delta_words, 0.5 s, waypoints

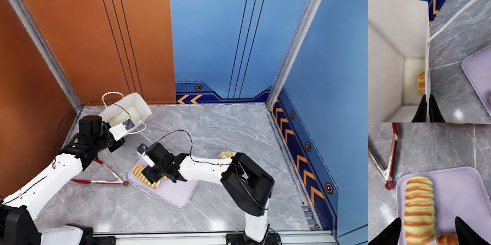R -151 768 418, -53 75 40, 60 -1 80, 74. L -264 646 519, 30 54 79, 53 59 -60, 2. Camera 863, -1 75 66, 100 1 0

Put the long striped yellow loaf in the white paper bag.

R left 10 down 14 near 12 tipnear 1 ccw 3 close 1 L left 2 tipaway 1 tipleft 1 close 2
